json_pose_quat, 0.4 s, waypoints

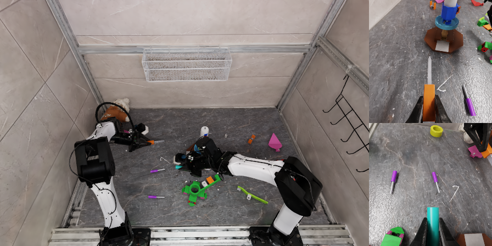R 263 76 121, 14 78 -61, 99 -5 16, 14. L 398 244 124, 15 -85 -50, -98 -17 0, 14. Camera -122 67 897, 64 -1 -77, -1 -100 0
{"right": {"position": [0.263, 0.076, 0.121], "rotation": [0.245, -0.624, -0.646, -0.364], "gripper": 0.014}, "left": {"position": [0.398, 0.244, 0.124], "rotation": [0.319, 0.664, -0.558, 0.382], "gripper": 0.014}}

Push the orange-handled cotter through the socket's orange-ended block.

{"right": {"position": [0.271, 0.154, 0.063], "rotation": [0.314, -0.525, -0.751, -0.248], "gripper": 0.000}, "left": {"rotation": [0.323, 0.664, -0.558, 0.380], "gripper": 0.000}}
